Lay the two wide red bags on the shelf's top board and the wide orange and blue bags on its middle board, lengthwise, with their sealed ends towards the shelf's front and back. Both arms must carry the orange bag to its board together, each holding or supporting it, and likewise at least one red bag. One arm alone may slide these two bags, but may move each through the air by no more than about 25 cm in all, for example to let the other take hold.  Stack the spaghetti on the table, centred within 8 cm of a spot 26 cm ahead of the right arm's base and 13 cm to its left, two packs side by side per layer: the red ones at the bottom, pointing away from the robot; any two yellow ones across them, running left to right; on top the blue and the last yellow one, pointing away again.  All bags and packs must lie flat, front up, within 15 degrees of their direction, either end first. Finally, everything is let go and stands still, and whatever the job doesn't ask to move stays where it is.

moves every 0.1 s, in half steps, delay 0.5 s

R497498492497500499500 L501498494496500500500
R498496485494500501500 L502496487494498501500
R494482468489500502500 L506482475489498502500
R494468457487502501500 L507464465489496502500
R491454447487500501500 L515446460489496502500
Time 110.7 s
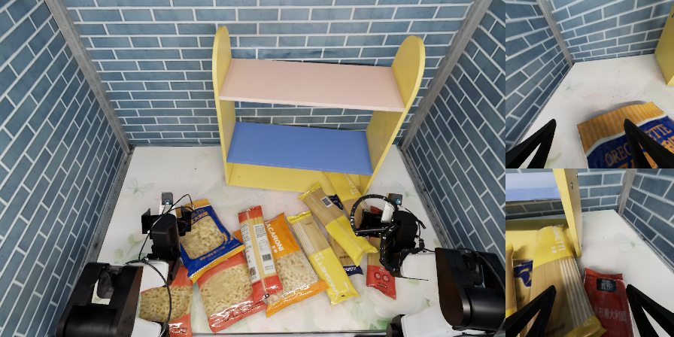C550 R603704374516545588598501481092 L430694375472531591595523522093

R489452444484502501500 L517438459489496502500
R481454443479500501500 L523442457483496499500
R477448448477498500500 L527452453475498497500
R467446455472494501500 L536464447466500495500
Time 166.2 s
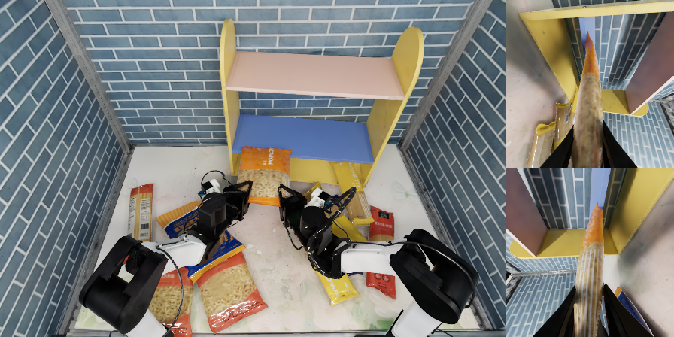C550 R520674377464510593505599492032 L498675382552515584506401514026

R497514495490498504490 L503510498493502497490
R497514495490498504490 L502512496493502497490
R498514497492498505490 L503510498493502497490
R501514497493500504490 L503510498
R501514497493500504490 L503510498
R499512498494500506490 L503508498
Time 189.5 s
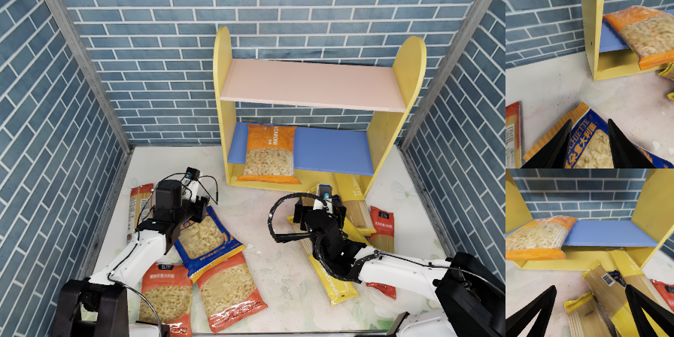C550 R544678371511528595599499489091 L458684378528557577593501464049

R422498530502506499500 L472512421463546516500
R458502519501506497500 L468524421460550520500
R479502515501506497500 L464532419461554524500
R496502509501506497500 L457544419460554527511
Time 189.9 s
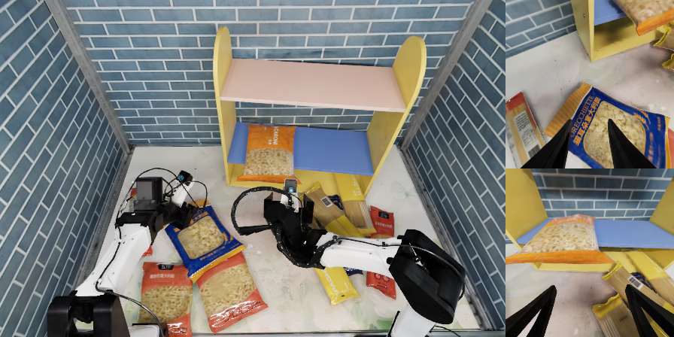C550 R523678376512529595599498489091 L450684369532572561587504450049

R501502509501506497500 L447552418461554531511
R500502507 L453552428465544527506
R500502507 L465546439469534519500
R500502507 L485528457479522511500
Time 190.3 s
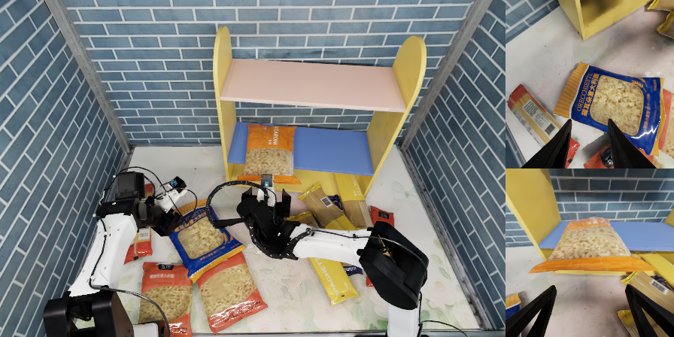C550 R510678380511528595599499489091 L442684360532583545576505435049

R498502508 L495518470484514505500
R500502507 L502514477485508502500
R500502504 L505514481486504500500
L506512482486502497500
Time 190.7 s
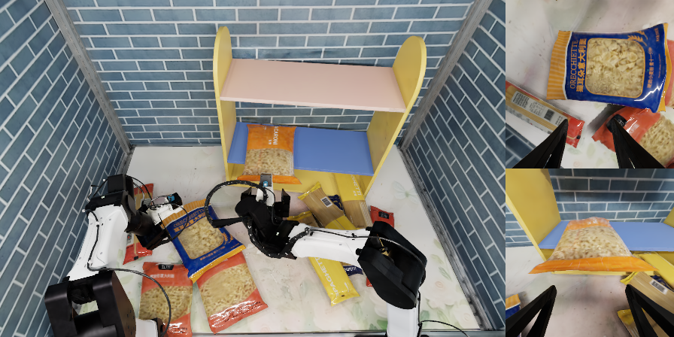C550 R510678380512528595599498488091 L433691351528593525559504420059

L507512484486502497500
L506510487489500497500
L504506491492500498500
L502500496
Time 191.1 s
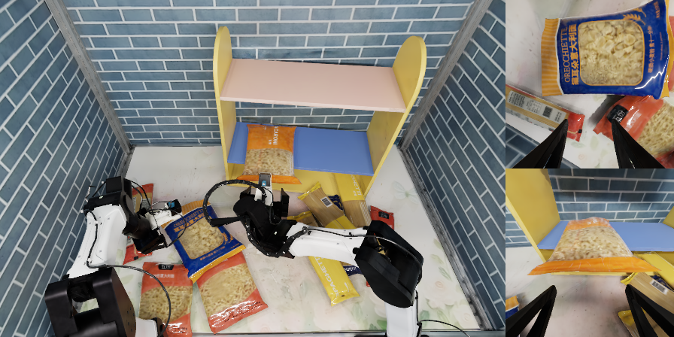C550 R510678381513528595599498487091 L431692348525595521553505415059

hold
L502498503
L500496504
L499496506
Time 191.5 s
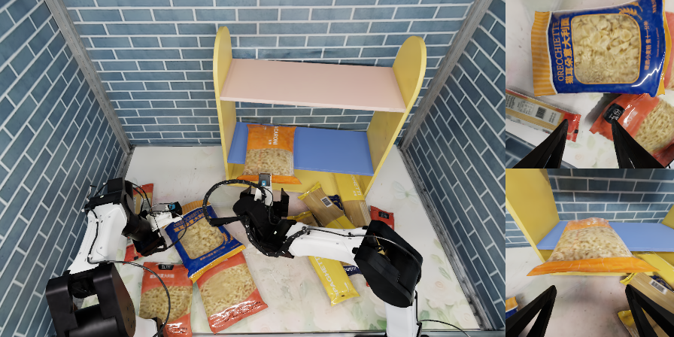C550 R510678381514528595599497486091 L432694347526595516552500415059

L499498503
hold
hold
hold
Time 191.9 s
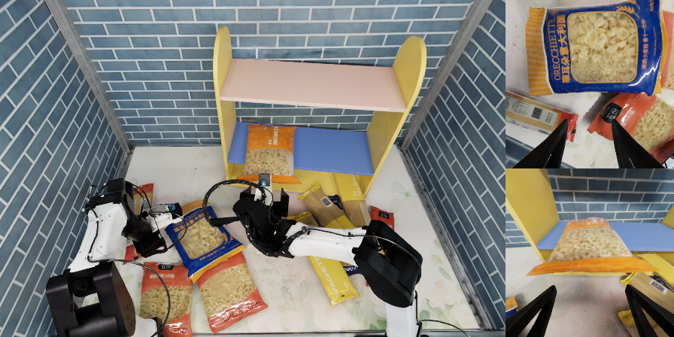C550 R510678381514528595599497486091 L432694346526595514552498415059

R500500504
R499500510
R499500524
R499500536500496500500
R504502552
R504502563498494501500
R500500568498492501500
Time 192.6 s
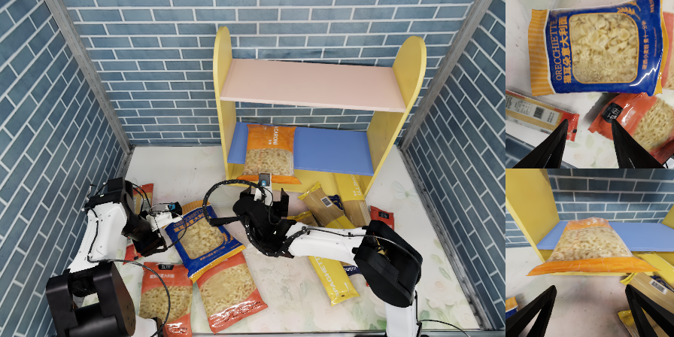C550 R510678381514528595599497486091 L432694346526595515552499415059

R497498570498490501500
R497498570501492502500 L498510504500498504500
R499498571501492502500 L495520508499498510500
R504500568501494502500 L494546513495496519500
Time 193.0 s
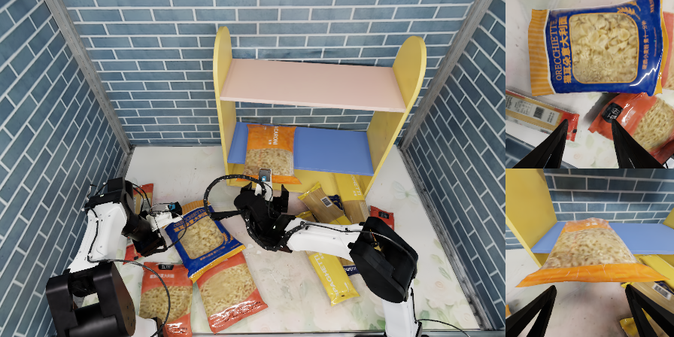C550 R511679386516528595599497485091 L432694346526595515552499415059

R507500561501496502500 L493572516492494529500
R504498545 L500596512486496527500
R500500531 L503602508487496525500
R497500511 L507588507490496518500
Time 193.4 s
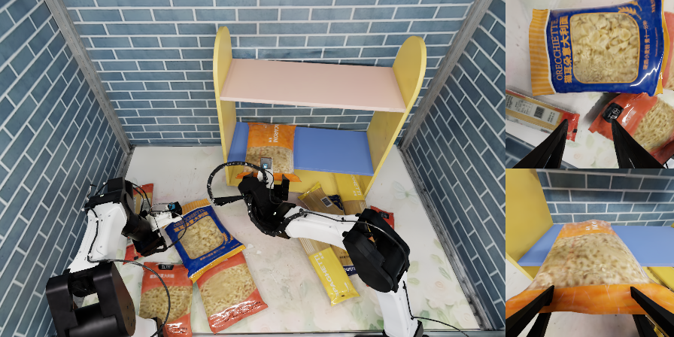C550 R512679397515529595599497485091 L432694347525596515553500415059

R496500498 L513572506494496513500
R492500468501496502500 L523546519498500508500
R489500441 L535530526499502506500
R494504410496498512500 L551518537
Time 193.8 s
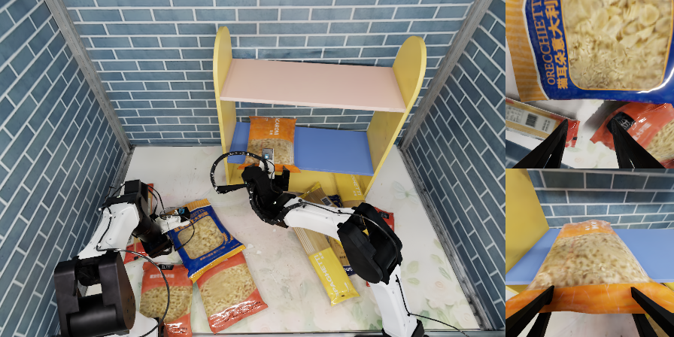C550 R513679405516528595599498484091 L433704348515598509553500415059

R491488388496498524500 L567506550503502501500
R493470401488492552500 L582498560505494497500
R500468420478490575500 L589496560507484496500
R505480443465484592500 L595498554509470492500
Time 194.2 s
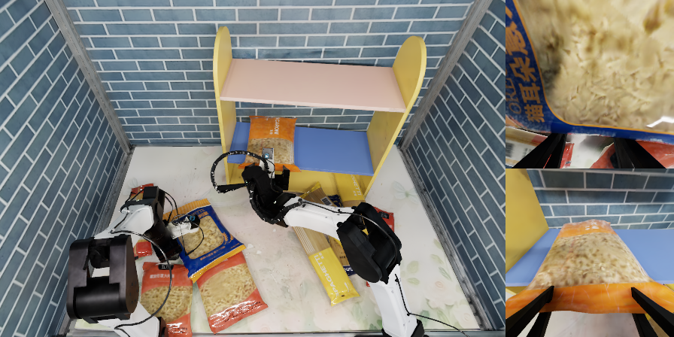C550 R513680404516529594599497484091 L436715348509600504552499415059

R505494455456476600500 L599498554513458487500
R512504459450474602500 L599496549516444481500
R513506457447474601500 L600492551520436476500
R505496452450472602500 L590490546521432477500
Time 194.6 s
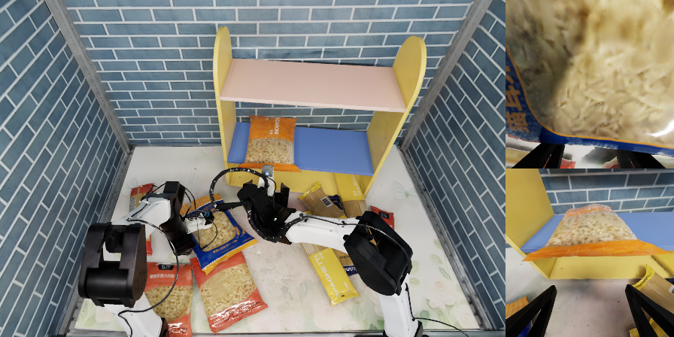C550 R511683390510536593599507487091 L446716354507600503550499414059

R499484449452470605500 L581492539521432480500
R500474451457468605500 L569494532520432483500
R499462456460468607500 L556496526519430488500
R504452460468472607500 L548496524519430493500
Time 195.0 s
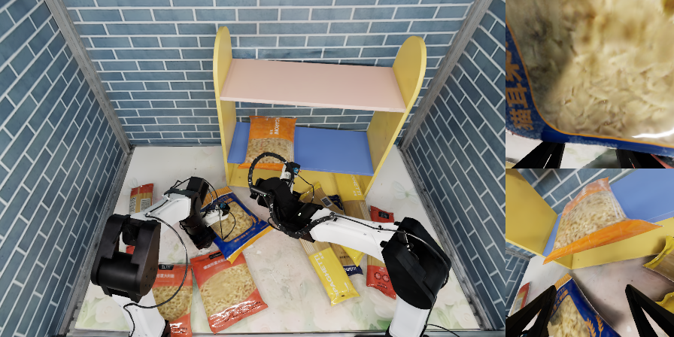C550 R515681385485550585587548487091 L460716359509599508564500423059

R506444464471474605500 L543492527520432495500
R509452466479476591500 L541492531520432495500
R513458468482480577500 L539494537521432496500
R505464471491482557500 L539494544522436498500
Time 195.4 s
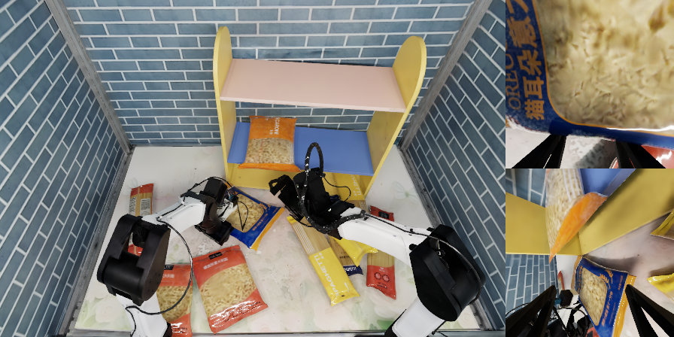C550 R522683381456556570557578473091 L472716362512598518584500445059

R499472472496484540500 L543488551525442499500
R492474476504484526500 L538484554531452497500
R490480480505486516500 L532482555534462498500
R493484481506488510500 L522480559541472498500
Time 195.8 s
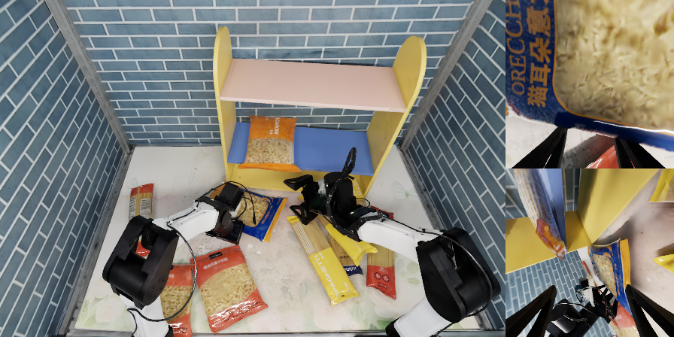C550 R528684380433544560519588457091 L480716362507596525596501471059

R494490483506490506500 L519476566548480494500
R495492484508490505500 L514478560549488496500
R495494484508490505500 L506484551547492497500
R496494486507492503500 L499486540539494499500
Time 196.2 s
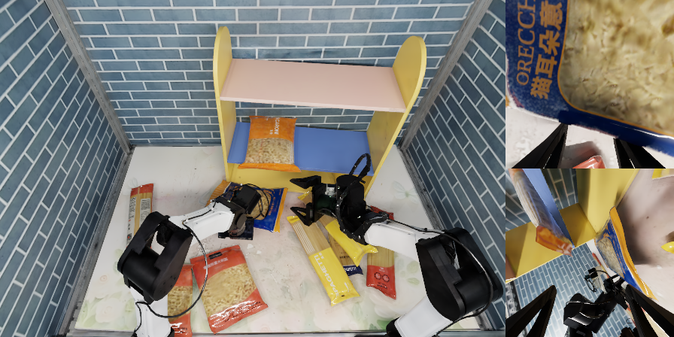C550 R530682378424534556503587452091 L486716365500595533600502494059

R499494491506494501500 L499482540537496498500
R500492496 L500480542531496500500
R499492498 L498480546526496500500
R500494500 L498482542522496501500
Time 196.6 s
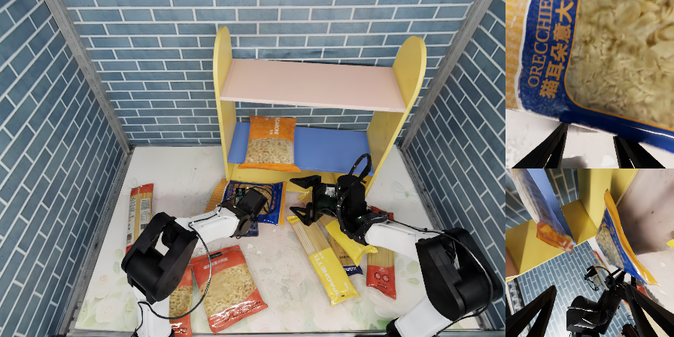C550 R529681378422532555502588452091 L489716369498589546600501502059

L499486540518498503500
L499486536517498501500
L498484534517496501500
L498482534517496501500
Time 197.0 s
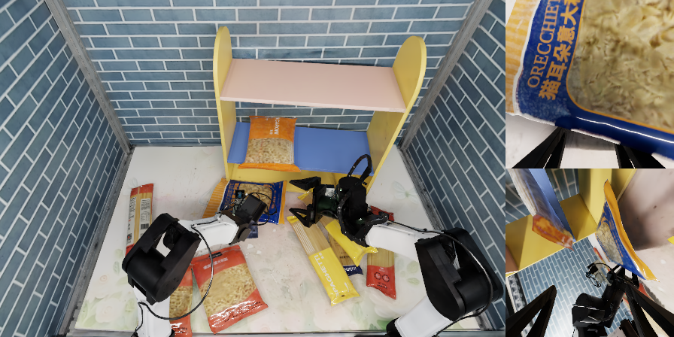C550 R529681376420530553502588453091 L489718371498584554600501503059

L498482534517496501500
L497482533517496501500
L497482533517496501500
L496482531514496500500
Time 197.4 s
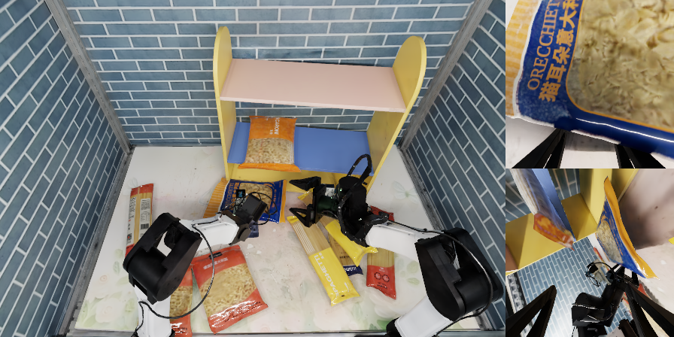C550 R529681376420529553502589454091 L489718372498584555600501502059

L496484528514494500500
L497484525512494500500
L497484521511494498500
L499486517508496497500
L501486513507496496500
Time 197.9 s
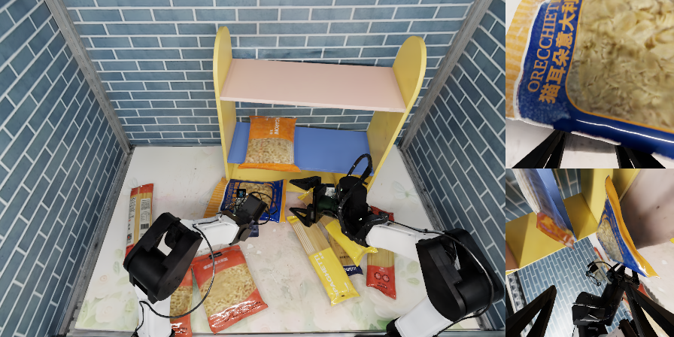C550 R529680376420529553502589455091 L490718373498583556600502501059

L501486513505498497500
L500488512505498497500
L500488512505498497500
L500488512505496497500
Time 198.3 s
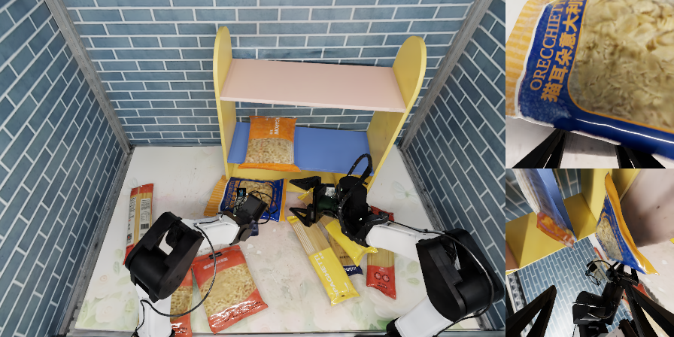C550 R529680376420529553502589455091 L489718374496581559600503502059

R498506501500502500500 L501484513505496497500
R497512502500504500500 L502480515505496497500
R493528504503508501500 L503466520505496497500
R490542506503510501500 L502454522505498497500
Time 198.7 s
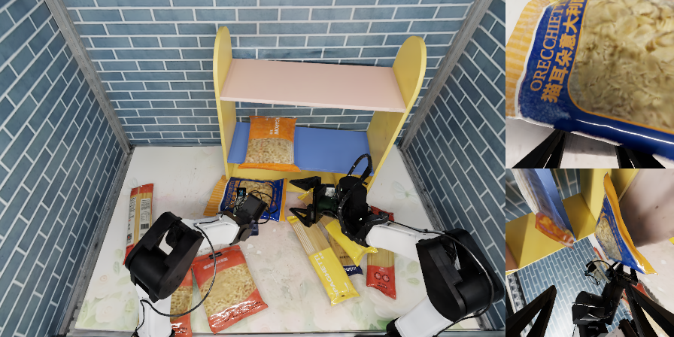C550 R529681376420529553503589454091 L489718375496581559600503502059

R484562508503512501500 L501434525505496497500
R479574511501514502500 L501416525507496496500
R480572513501514502500 L501402528507496493500
R482562513504516502500 L500392531509496492500
R487542513507512503500 L498400527509496492500
R491530508507510503500 L497418521507496493500
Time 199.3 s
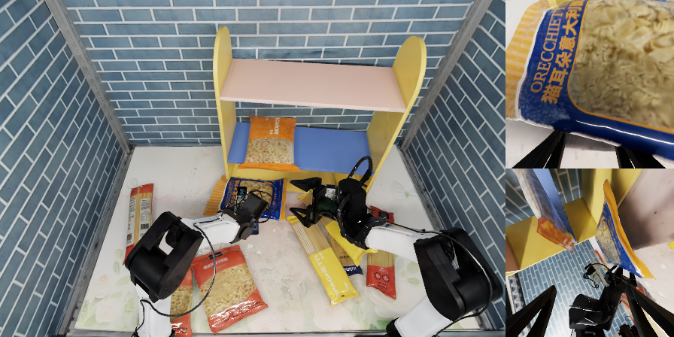C550 R529683377423529556501590456091 L489716375496581558600504501059

R494518506505508504500 L495448510504496495500
R497514502502506503500 L493468500
R494516499 L492478495
R495518496 L493480493
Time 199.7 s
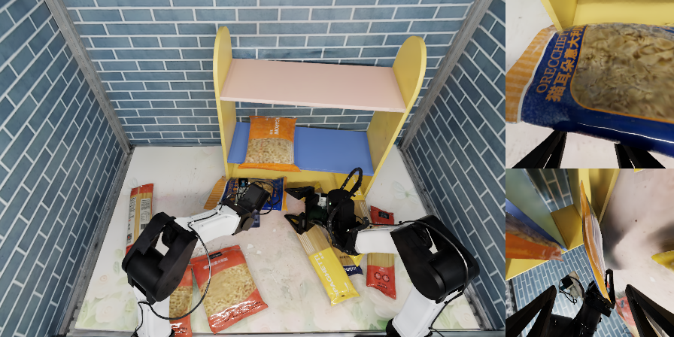C550 R526694378426531560500589455091 L490708378496581558600504501059

R494522494 L493480493
R496522493 L493480493
R497520495 L493482493
R498512497 L496486493
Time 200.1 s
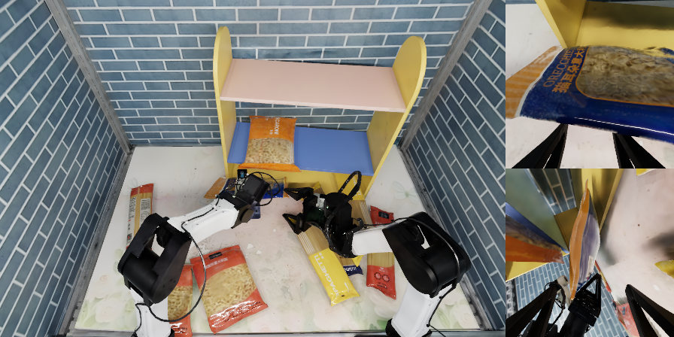C550 R525694379428528564498591458091 L491702381497579561600502503059

L500494493
L504502491
L506508491
L506508491
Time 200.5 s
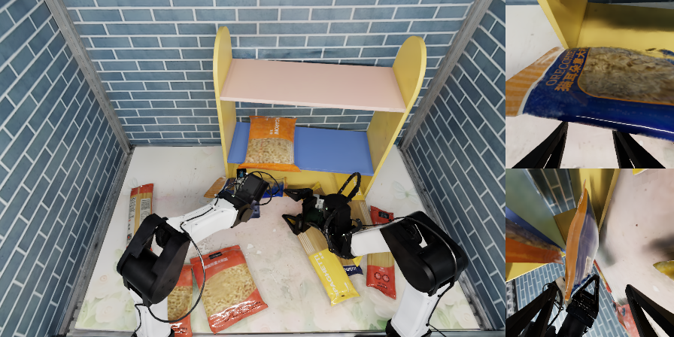C550 R525696379428528564498590458091 L490701381496579561600502504059

L507508493
L507506493
L508506495
L508506495
